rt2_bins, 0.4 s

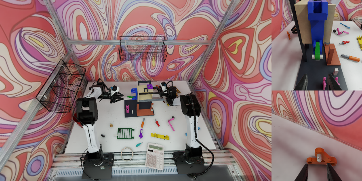R 600 -189 53, 85 47 -24, 50 -86 8, 29. L 413 160 163, 6 -96 -28, -100 -6 -1, 31. Camera -123 65 890, 64 -2 -77, -2 -100 1

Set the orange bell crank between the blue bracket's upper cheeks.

0 135 132 125 128 128 128 175 128 128 128 128 128 128 166
